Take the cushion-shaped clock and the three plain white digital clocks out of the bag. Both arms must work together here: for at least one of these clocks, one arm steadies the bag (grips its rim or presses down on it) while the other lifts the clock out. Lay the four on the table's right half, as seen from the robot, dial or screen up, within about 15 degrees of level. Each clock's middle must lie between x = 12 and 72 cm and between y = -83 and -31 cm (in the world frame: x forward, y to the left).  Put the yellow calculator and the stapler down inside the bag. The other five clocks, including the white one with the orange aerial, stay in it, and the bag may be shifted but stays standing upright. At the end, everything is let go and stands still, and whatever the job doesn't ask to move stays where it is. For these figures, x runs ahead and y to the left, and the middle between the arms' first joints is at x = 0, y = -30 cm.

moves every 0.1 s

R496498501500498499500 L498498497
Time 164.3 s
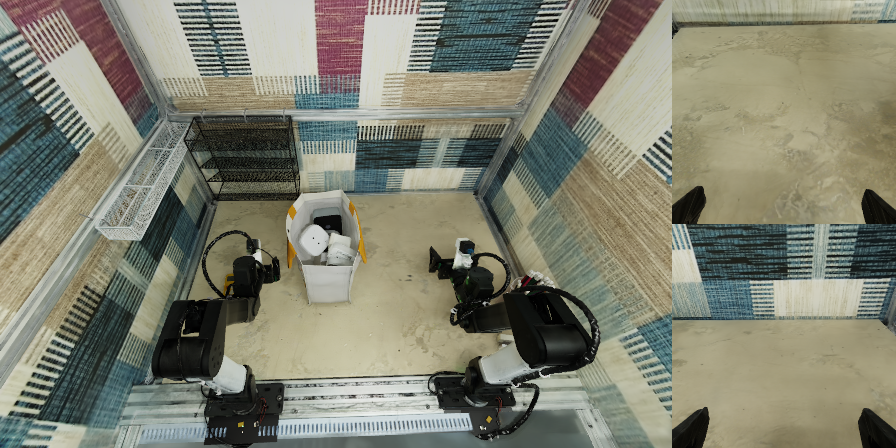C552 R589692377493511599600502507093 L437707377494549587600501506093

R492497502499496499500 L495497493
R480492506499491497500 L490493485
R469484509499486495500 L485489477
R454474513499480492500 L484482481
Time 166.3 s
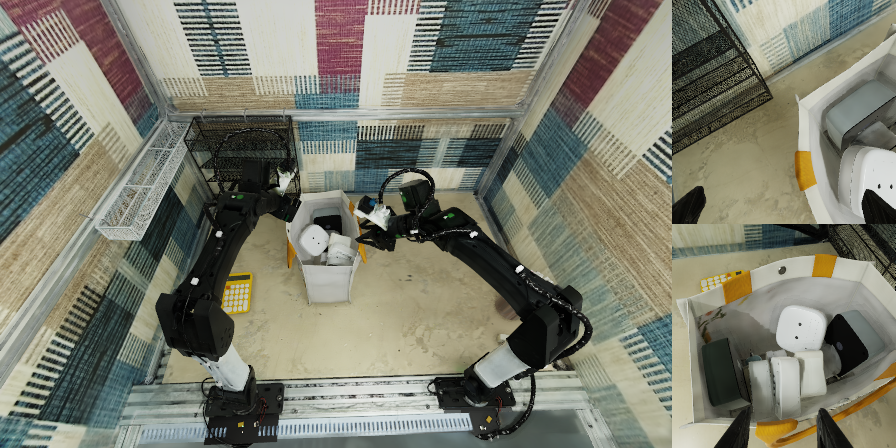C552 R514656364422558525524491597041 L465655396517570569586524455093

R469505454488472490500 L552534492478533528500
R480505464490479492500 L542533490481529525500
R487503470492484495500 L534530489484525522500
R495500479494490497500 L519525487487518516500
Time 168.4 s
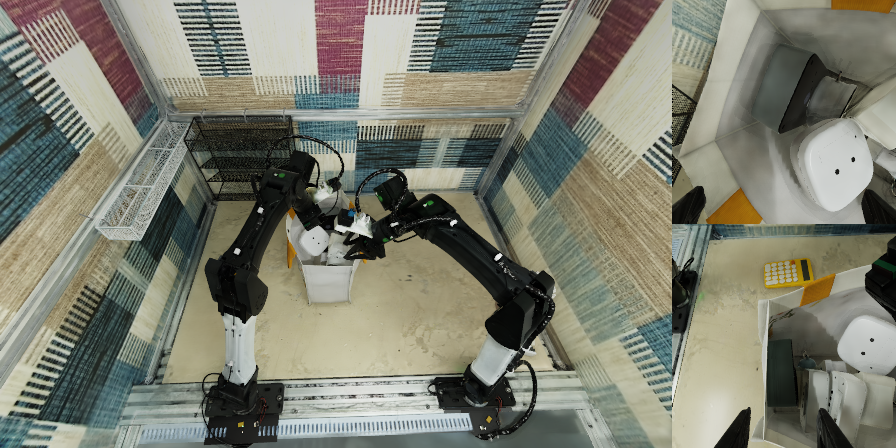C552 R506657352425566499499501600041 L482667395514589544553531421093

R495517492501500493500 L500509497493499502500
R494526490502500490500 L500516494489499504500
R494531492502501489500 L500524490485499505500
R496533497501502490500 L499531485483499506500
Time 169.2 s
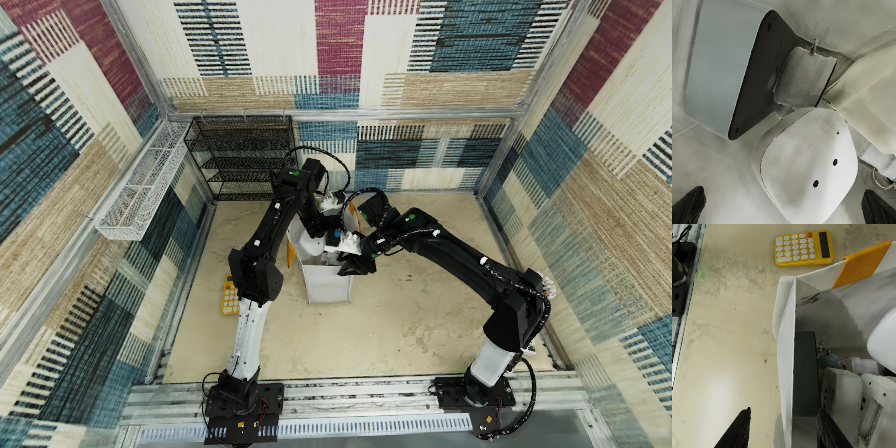C552 R502669346432573497496500600041 L483682392506597522550516415093

R497513507502503499500 L497529491489498503500
R499510506502503499500 L498529493490498503500
R500509506501503499500 L498529494490498503500
R501509505501503498500 L498528494491498503500
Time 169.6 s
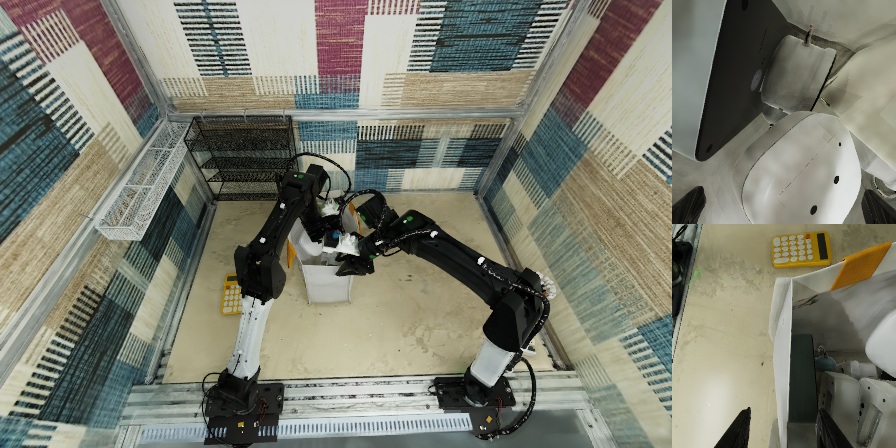C552 R501670347431572497496499600041 L483689392504599515550511414093

R502508504501503498500 L498522494492499502500
R502508504501503498500 L498516494494499502500
R502507503501503498500 L498512494495499501500
R501503503 L498509494496499501500
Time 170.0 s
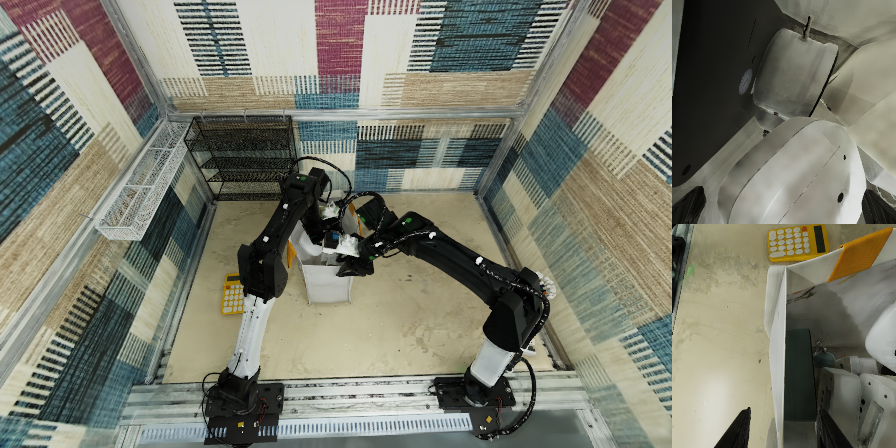C552 R502672348432574499498499600041 L483693392503599512550509414093

R500500502501501500494 L498508494496499501494
R500498500500500500494 L499507493496499501494
R500498499500500500488 L500506493496499501488
R501499499500500500488 L501506492496499501488
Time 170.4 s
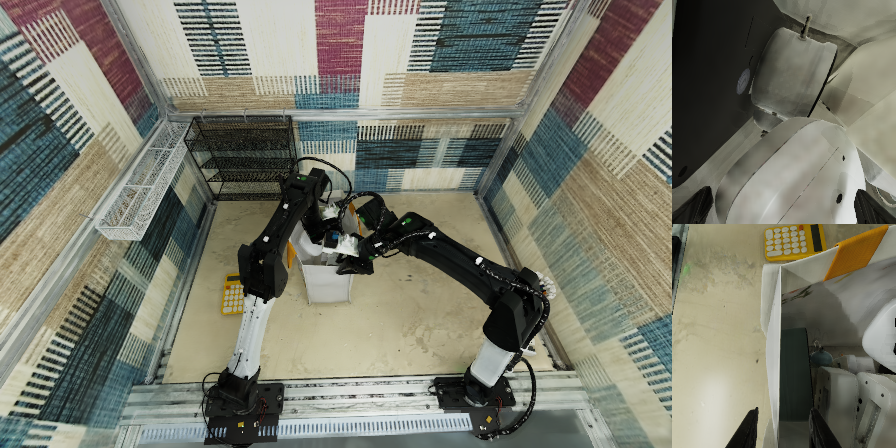C552 R501672348432574500499498600028 L483693391503599512550509414081

R500499499500500500488 L502506490495499500488
R500498499500500500488 L503506489495498500488
R500499499500500500488 L504505487494498500488
R501498499500500500490 L505505485494498499488
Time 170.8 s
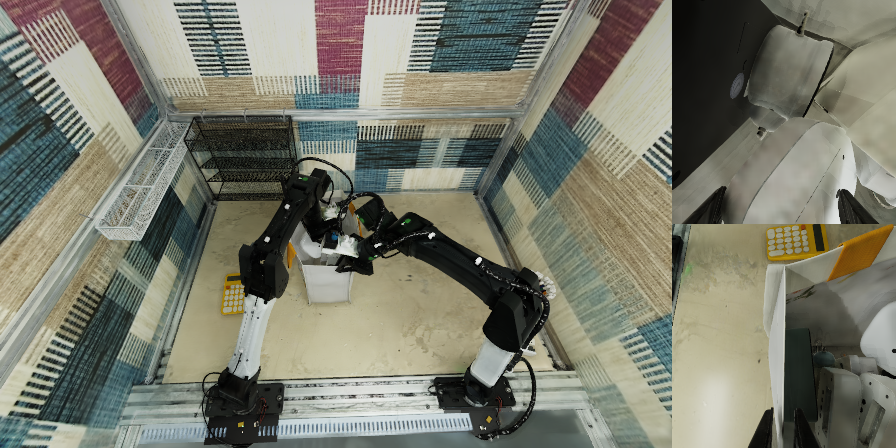C552 R501672347433574499498499600010 L484693390503599512550509414063

R501498501500500501493 L506505484494498499488
R501498503501501501495 L506504483494498499488
R500498504 L507500485495498498488
R500498503 L507496486496499498488
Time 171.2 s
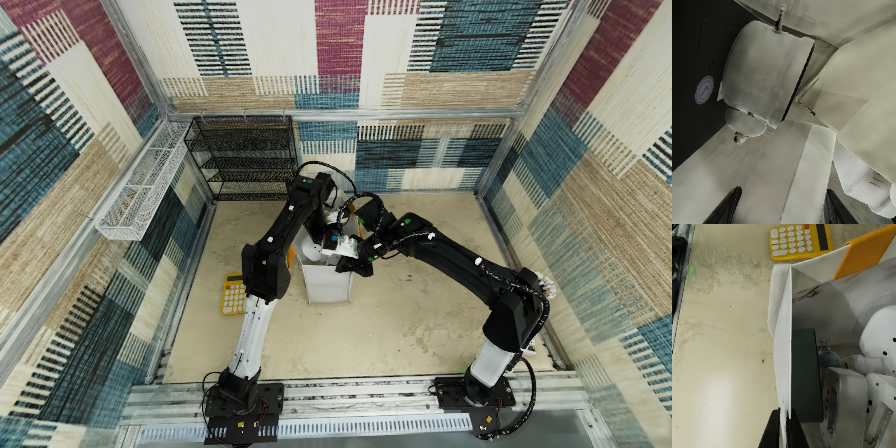C552 R501672347433574498498501600004 L486695388502600508550506413049

R500498503 L506495487496498497488
R500498503502500501504 L506495486496498497488
R500498503 L504491489499498497488
R500498503 L502488490501498496488
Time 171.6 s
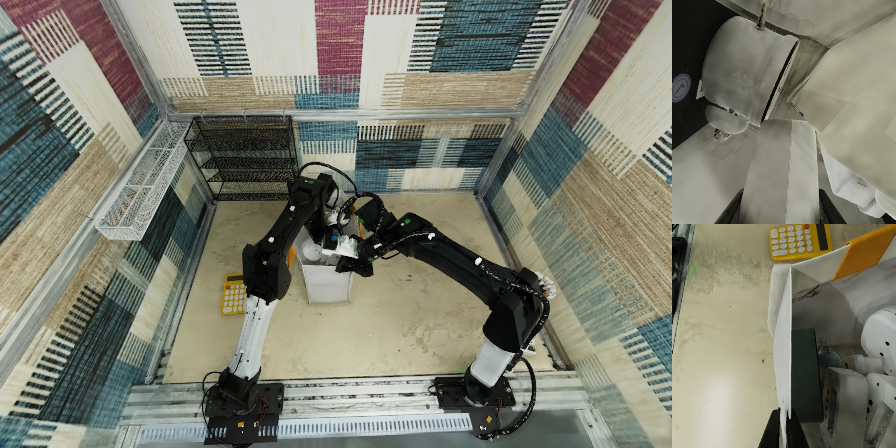C552 R501672347433574498498501600004 L487695386502600506550504413039

R500498503 L501476490504499495494
R500498503 L500466490506499495494
R500498503 L499452490509499494494
R500498503 L498443491512499493504
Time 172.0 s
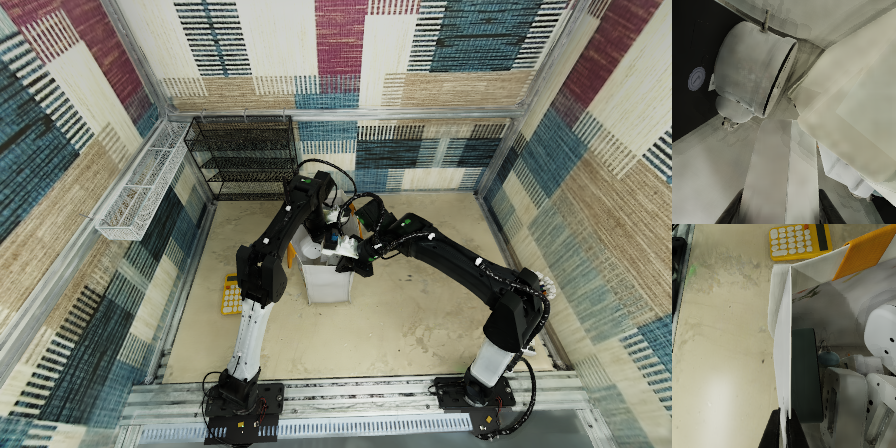C552 R501672347433574498498501600004 L487691385504599510550507414038

R500498503 L498453492509499494500
R500498503 L498453492510499494500
R500498503 L497454492510499493500
R500498503 L497454492511499493500
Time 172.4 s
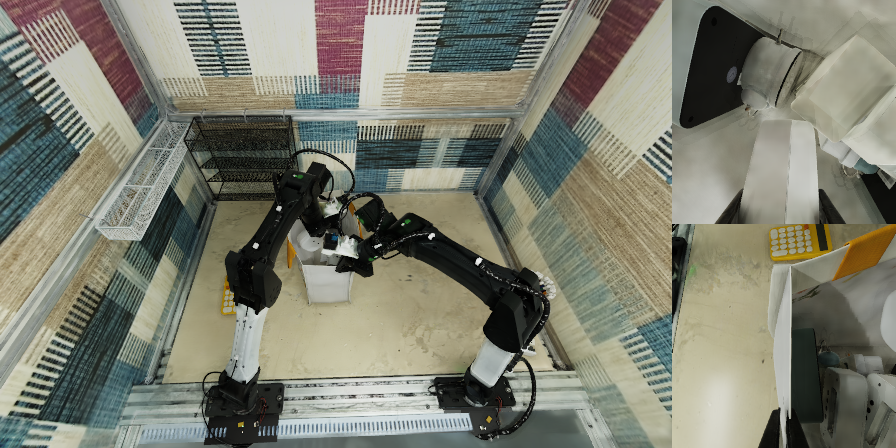C552 R501672347433574498498501600004 L486680385508598519550513415038

R500498502 L496445490513499492500
R500498502 L496442491515500492500
R499498502 L496449493514500493500
R499498502 L496450494515500492500
